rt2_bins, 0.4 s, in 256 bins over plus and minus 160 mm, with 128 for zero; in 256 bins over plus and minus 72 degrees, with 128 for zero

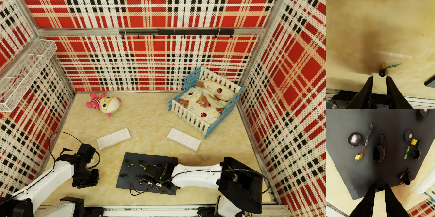R 144 -85 28, 31 -6 -95, 94 -10 32, 19. L 132 286 24, -3 1 -100, 17 -99 -1, 26. Camera -118 -56 885, 64 0 -77, 0 -100 0

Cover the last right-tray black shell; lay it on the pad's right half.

0 128 128 139 128 128 128 177 128 128 122 128 128 128 176
